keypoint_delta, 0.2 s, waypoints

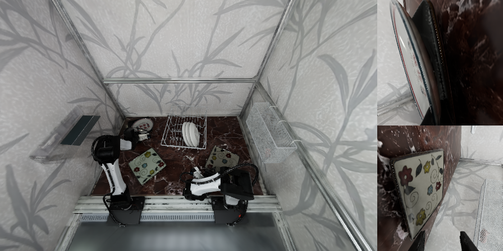R 142 787 279, 50 40 77, 17 -92 36, 40. L -428 876 642, -4 54 84, 5 84 -54, 5. Camera 905, -1 77 64, 100 1 0

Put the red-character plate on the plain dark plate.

R500500500499504498501496501 L496501500487493503487500498
